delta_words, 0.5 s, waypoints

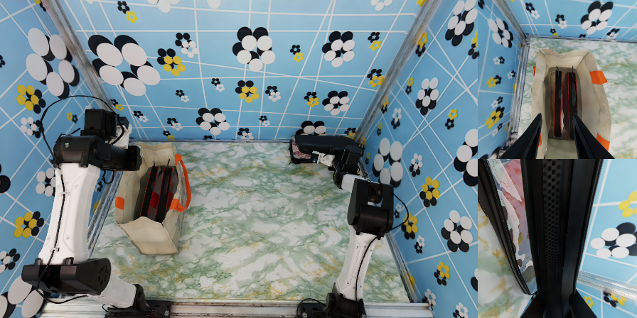R 410 819 709, 3 36 93, 5 -93 36, 17. L -327 577 461, -2 84 54, 100 0 3, 42. Camera 914, 0 78 63, 100 1 0

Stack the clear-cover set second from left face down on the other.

R left 1 down 11 away 23 tipaway 5 ccw 2 tipright 2 close 17 L right 0 tipaway 0 close 1
